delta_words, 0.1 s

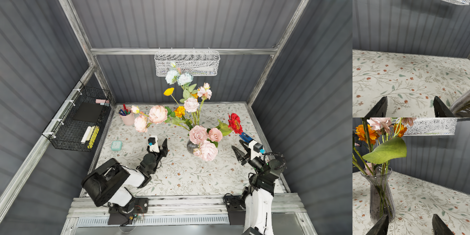R 318 672 362, -57 -3 82, 82 -4 57, 54. L -91 742 432, 23 6 97, 96 -19 -21, 54. Camera 894, 0 78 63, 100 0 0

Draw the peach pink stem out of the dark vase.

R left 20 up 3 near 23 tipnear 2 ccw 10 tipleft 2 close 11 L right 41 up 48 near 33 tipaway 7 cw 3 tipright 9 close 11
